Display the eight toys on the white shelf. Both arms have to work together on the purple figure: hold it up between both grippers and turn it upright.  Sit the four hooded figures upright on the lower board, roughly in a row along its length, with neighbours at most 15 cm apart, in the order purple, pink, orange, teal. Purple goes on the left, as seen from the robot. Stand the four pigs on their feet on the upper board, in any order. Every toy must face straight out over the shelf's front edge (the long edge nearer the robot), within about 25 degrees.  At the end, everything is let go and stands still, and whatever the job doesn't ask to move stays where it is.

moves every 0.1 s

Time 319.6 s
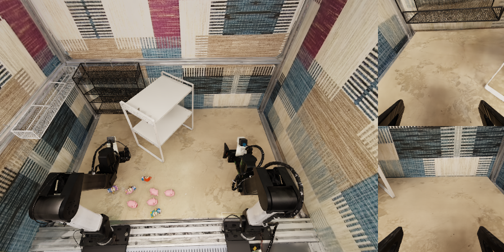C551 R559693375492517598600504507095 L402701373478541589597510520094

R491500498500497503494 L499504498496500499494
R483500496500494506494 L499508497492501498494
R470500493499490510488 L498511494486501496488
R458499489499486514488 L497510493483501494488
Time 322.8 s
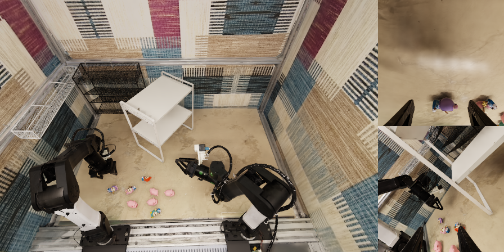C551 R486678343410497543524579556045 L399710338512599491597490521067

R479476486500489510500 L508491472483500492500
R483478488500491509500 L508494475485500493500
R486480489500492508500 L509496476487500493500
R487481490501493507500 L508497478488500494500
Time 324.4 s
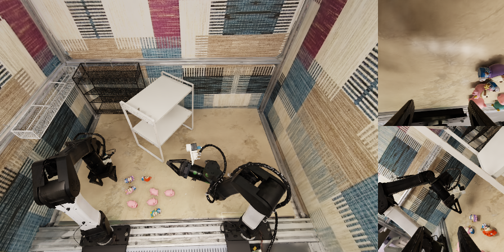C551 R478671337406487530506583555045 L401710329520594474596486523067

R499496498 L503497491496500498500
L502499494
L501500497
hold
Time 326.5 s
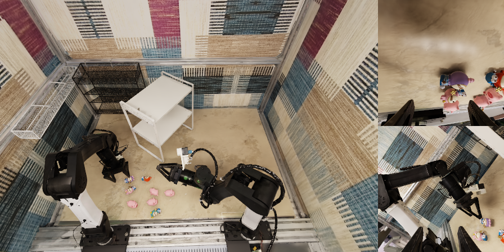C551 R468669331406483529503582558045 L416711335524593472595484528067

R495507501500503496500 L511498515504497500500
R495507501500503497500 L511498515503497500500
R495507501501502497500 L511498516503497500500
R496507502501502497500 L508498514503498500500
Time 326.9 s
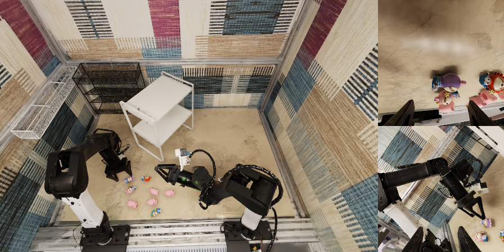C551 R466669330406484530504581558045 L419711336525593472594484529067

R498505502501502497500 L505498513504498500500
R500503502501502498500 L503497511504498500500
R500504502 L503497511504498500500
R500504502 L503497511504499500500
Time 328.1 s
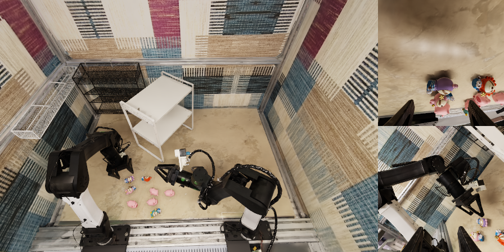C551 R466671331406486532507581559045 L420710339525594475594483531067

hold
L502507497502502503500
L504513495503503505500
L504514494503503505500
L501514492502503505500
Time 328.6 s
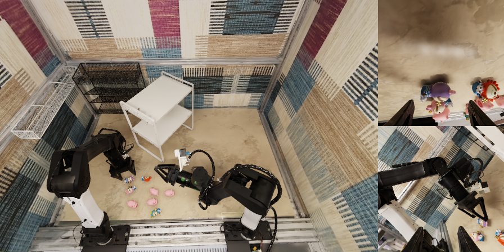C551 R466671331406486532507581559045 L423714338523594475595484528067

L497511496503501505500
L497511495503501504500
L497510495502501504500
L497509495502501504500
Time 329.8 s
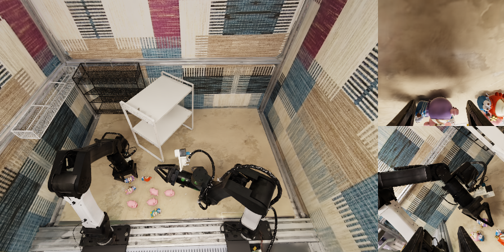C551 R466671331406486532507581559045 L424720338521595479595485526061

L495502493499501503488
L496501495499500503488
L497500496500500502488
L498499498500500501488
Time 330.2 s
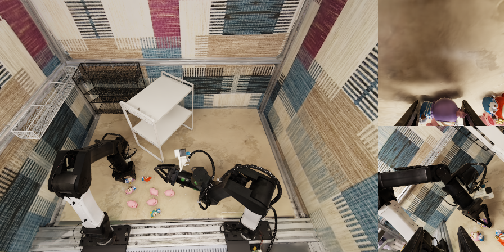C551 R466671331406486532507581559045 L423720336519596477596487526050

L499499499500500501494
L499499499500500501494
L500499500500500500494
L500499500500500500504
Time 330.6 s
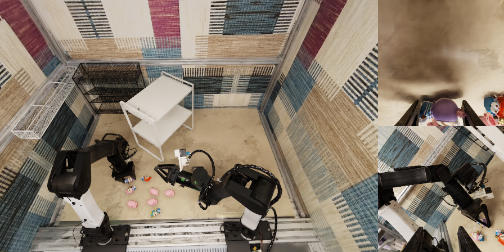C551 R466671331406486532507581558045 L423720336519596478596488526050

hold
hold
L500488501
L500477502501499500500
L505464508504496502500
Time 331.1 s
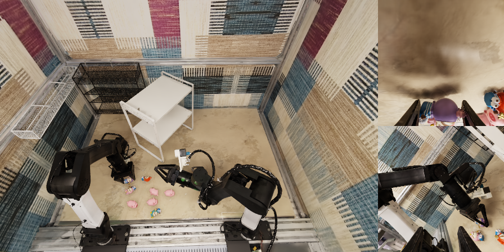C551 R466671331406486532507581558045 L423718336518596477596489527050

L510456515508492504500
L511462514507492505500
L515465513508488505500
L518467512508484506500
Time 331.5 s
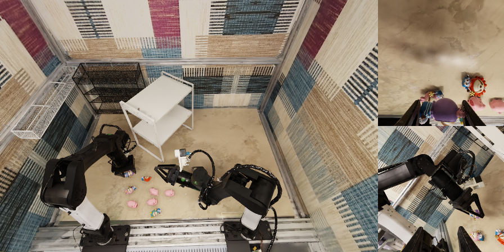C551 R466671331406486532507581558045 L427706339514598487594491532050

L515473511507486505500
R498499503500501500500 L516468515510485505500
R496498505500503500500 L515464516511484505500
R495498506500503500500 L513466515511485504500
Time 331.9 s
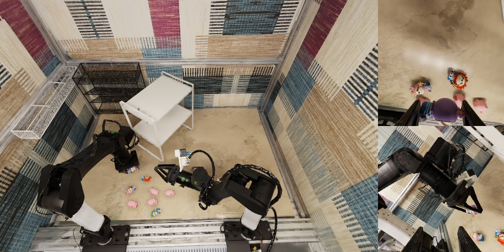C551 R466671331406486532508581558045 L433698342510599497590493542050

R490496510499507501500 L516461515512485504500
R485495515499510501500 L515459514513483505500
R484495517500510501500 L513464513511485505500
R482500521499513500500 L514461512513483505500
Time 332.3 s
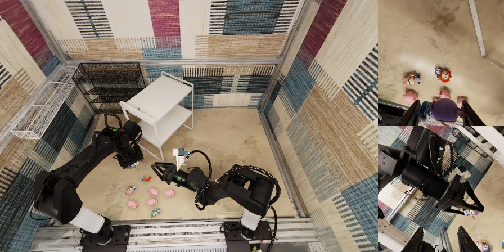C551 R463667332409482539509581558045 L438687344504600508585492552050

R483505523498515499500 L513462511513482504500
R484506520498514498500 L511466510513484503500
R487505519499514498500 L510468509513485502500
R490505518500513498500 L507471509512486502500
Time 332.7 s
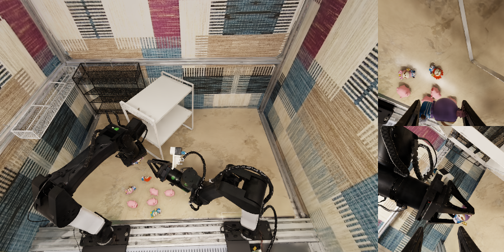C551 R459667337415482550514582555045 L442679344498599517578491562050

R490506516500512498500 L507472509511488502500
R491507514500511498500 L506475509510490502500
R490506513500509498500 L504478508509491501500
R490505513500507498500 L504482508508493501500
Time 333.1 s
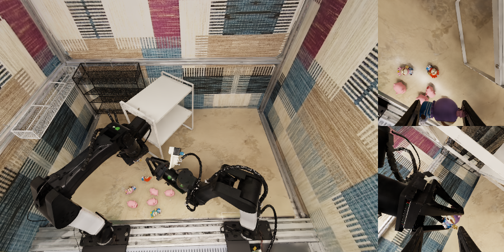C551 R457667339420481557518583553045 L444673344494597523573489568050

R489504513500506498500 L504483508507494501500
R489505512500505497500 L504483508508495500500
R488506510500504497500 L505483508508495500500
R487508510500504497500 L505485508507495500500
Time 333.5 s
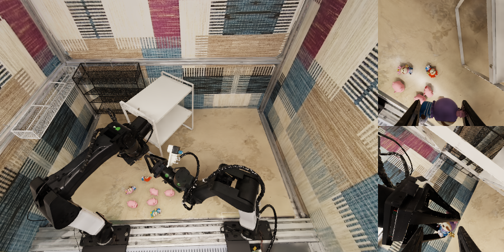C551 R456665342423480561520583552045 L445671344491596526570487570050

R489509508500503496500 L504486508506496500500
R491509506500502496500 L503488509506497499500
R493508504500501496500 L502492509504498500500
R494507504501501497500 L502493508504499499500
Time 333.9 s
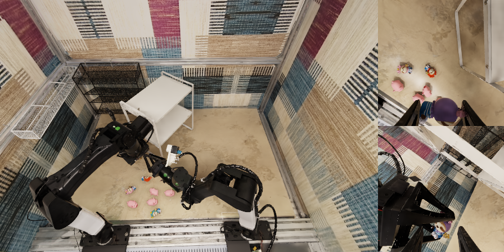C551 R455666342424481562521583551045 L445669344490596528568486572050

R493507503501500497500 L503494509504500499500
R493506503501500497500 L503494509504500499500
R495506503 L503494508504500499500
R497504502 L503496507503500499500
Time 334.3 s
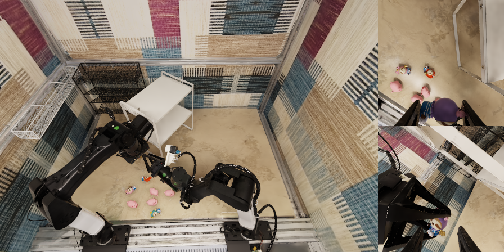C551 R453667343424482562523583552045 L445667345490595530568484572050

R498503501 L503499505
L502501503
L501501502
L501502501
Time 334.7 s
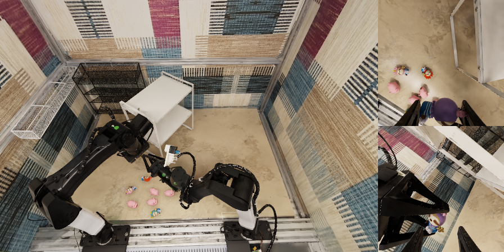C551 R453668343424483562524582552045 L446667346491595531568483571050

hold
hold
hold
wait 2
R494498504502499502500
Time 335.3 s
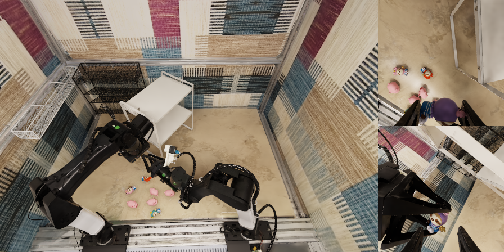C551 R453668343423483562523582552045 L446667346491595531568483571050

R489496507504498504500
R489495507504498504500
R492491506504499505500
R495486505504499505500
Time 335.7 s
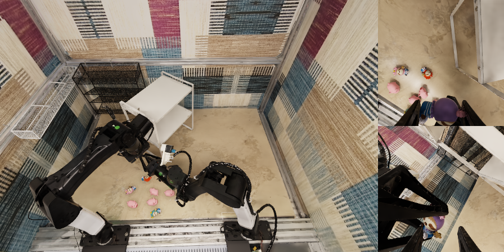C551 R448669345422482560522581554045 L446667346491595531568483571050

R494485505504499506500
R495488506503500505500
R497491505503500504500
R497492504502500503500
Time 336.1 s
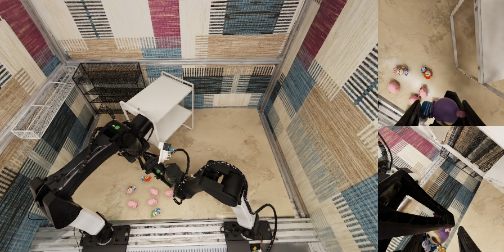C551 R446668347422479559519581555045 L446667346491595531568483571050

R497491505502500503500
R497491505502500503500
R498494503
R500497502
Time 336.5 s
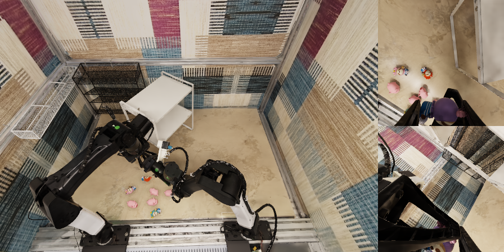C551 R444666348422477558518581556045 L446667346491595531568483571050

R501498500500500501494
R502497500500501501494
R502497501500501501488
R502497501500501501488
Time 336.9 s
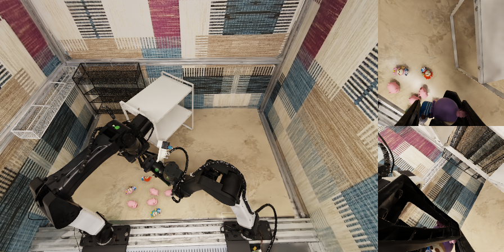C551 R444666348422477558518581556032 L446667346491595531568483571050

R502497501500501501488
R502498501500501501488
R502497500501500501488
R501497500501500501494
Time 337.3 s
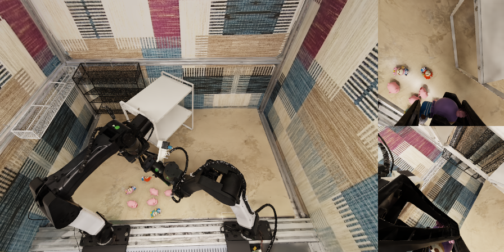C551 R444666348422477558518581556027 L446667346491595531568483571050

R501497500501500501494
R501497500501500501494
R501497500501500501504
R501497500
R501497500
R501497500
R501497500
R501498500
R501497500
R501498500
R501498500
R501498500
R501498500
R501498499
R501498499503500498500 L500500499502500497500
R500498499505501495500 L500500500505500495500
R500498499510501490500 L500501500509500490500
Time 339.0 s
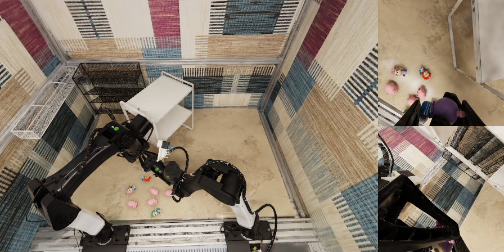C551 R444666348422477558520578559027 L446667346493594534567479571050

R500498498513501486500 L501501499512501485500
R500499499515501483500 L503501500515501482500
R502498501517501481500 L505500502516501480500
R503495502518502480500 L506497503517502479500
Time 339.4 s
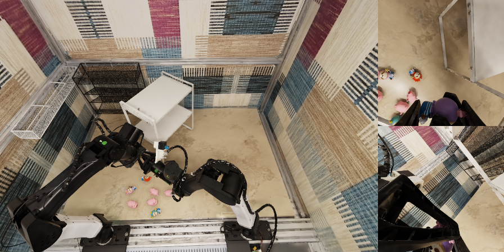C551 R443668347417480553529565570027 L445669346506588548562459567050

R504494503518502479500 L508496504517503478500
R504495502518502479500 L508496504517503478500
R505494502518502479500 L509496504518503479500
R505494502519503479500 L509495504518503479500
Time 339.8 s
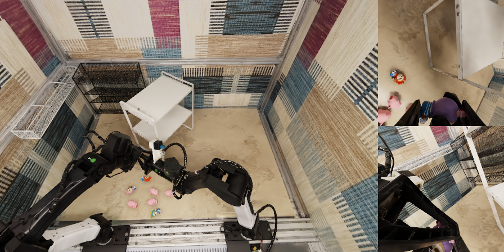C551 R443668347414487550540544580027 L445669346522575563551436558050

R505494502519503479500 L509495505518503479500
R505494502518503479500 L508495505518503479500
R504494503519502479500 L508495505518503479500
R504492503519502479500 L508493505519503478500
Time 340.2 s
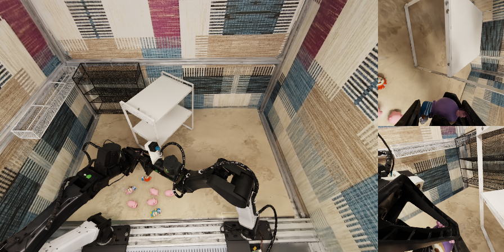C551 R443669347413496549547521586027 L446670346536557574538419545050

R503491503520502479500 L507491505519502478500
R503489503520502479500 L506489505519502479500
R502487503520502480500 L506488505519502480500
R502487503519502482500 L505487505518501482500
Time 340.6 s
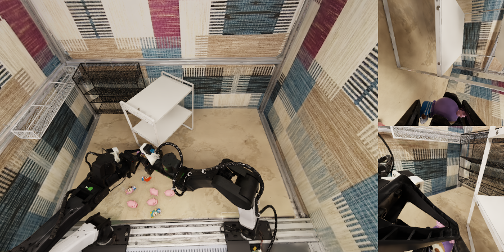C551 R444670347413504549549498587027 L446671346545537581521407530050

R502488502517501483500 L504487504517501483500
R502488501514501486500 L504486503515501485500
R501487500513501487500 L504486503513501487500
R501487500509501491500 L503486502510501490500
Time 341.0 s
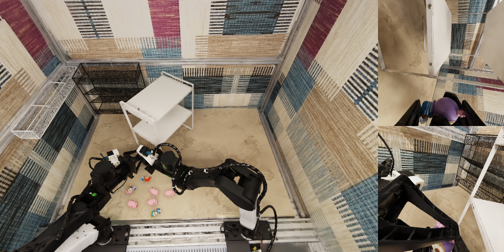C551 R444670348413508549547483586027 L447670347548522585510403520050

R501487500507501494500 L502486501508501493500
R502489501505502496500 L502489501505502495500
R502490501503502496500 L502490500504502496500
R502491501503502496500 L502491500504502496500
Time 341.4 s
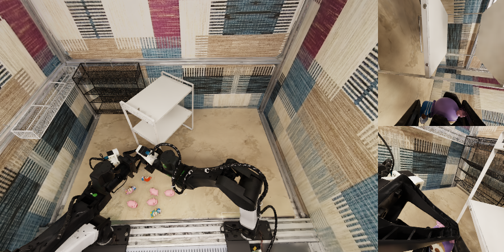C551 R444669348413508549547479586027 L447669347548519585509402517050

R502491501503502496500 L502491500504501496500
R502493500502501497500 L502493499503501497500
R502496500 L501496499
hold
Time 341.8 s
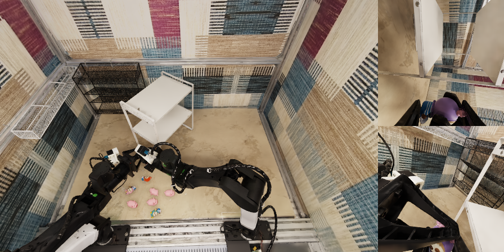C551 R444667348414509550547475585027 L447667348550515586506401514050

hold
L500502500
hold
hold
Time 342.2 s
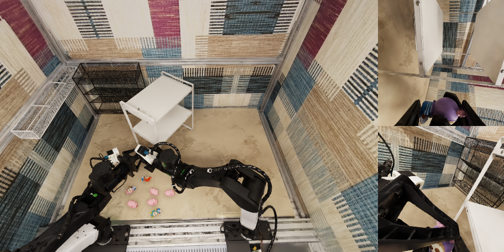C551 R445667348414510550547475585027 L448667347550515585505401514050

L500501500500500501514
L500501500500500501514
L500500500500500501511
R499501499 L500497500
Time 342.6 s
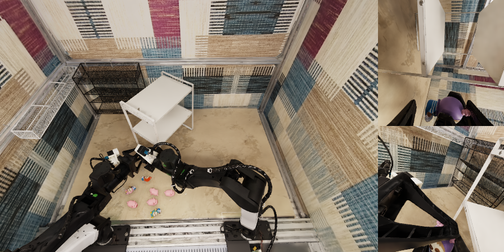C551 R445667348415510551547474584027 L447669347550516585506401516062

R499501499 L500497500
R498500498 L500498501
R503501500499498501500 L495496492
R509501502499497500500 L490494484
R513501502500496499500 L484498473499499502500
R516503501500495498500 L481504468497499504500
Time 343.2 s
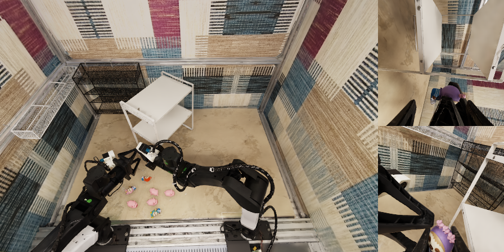C551 R447663350414507550547475584027 L444665342549514586505401513062

R517512498499494496500 L488523476490498512500
R517519496499492494500 L494539487485497518500
R517523495498491493500 L499549496481496523500
R518523495498491493500 L498540499485495525500
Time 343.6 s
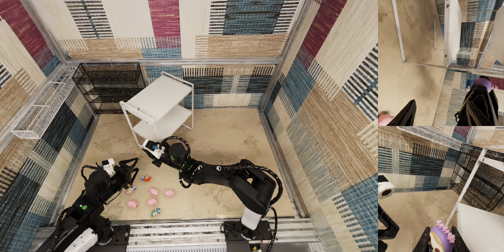C551 R452662352412507547544474586027 L443677337545535582520406529062

R519522494498490493500 L494526500490493525500
R519523492498490492500 L492518500493493525500
R520525491498489492500 L490515499495492525500
R521526491498489492500 L489514498494492526500
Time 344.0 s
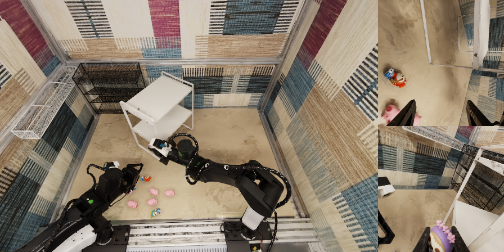C551 R458662353410508542539472588027 L444686335535553578538417539062

R523528490498488492500 L487514496494491526500
R523528490497487491500 L486512494494491526500
R523528490497485492500 L484513492495490526500
R522528490496484492500 L483513490495489526500
